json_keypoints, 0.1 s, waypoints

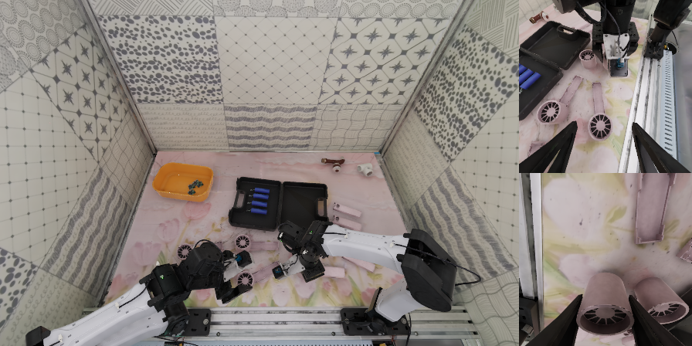R 148 -101 54, 1 -3 -100, 93 36 -1, 58. L 102 102 137, 23 -73 -64, -95 -31 2, 77. Camera -120 62 886, 64 -1 -77, -1 -100 1
{"right": {"points": [147.6, -96.9, 174.3, 112.1, -114.6, 54.5, 184.6, -86.9, 54.1]}, "left": {"points": [74.0, 189.3, 213.8, 55.7, 86.4, 137.6, 147.5, 116.7, 135.9]}}

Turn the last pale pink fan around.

{"right": {"points": [147.5, -94.6, 153.3, 119.5, -107.1, 33.4, 175.2, -83.5, 33.2]}, "left": {"points": [62.2, 177.9, 198.8, 49.4, 74.7, 121.5, 140.7, 109.9, 121.3]}}
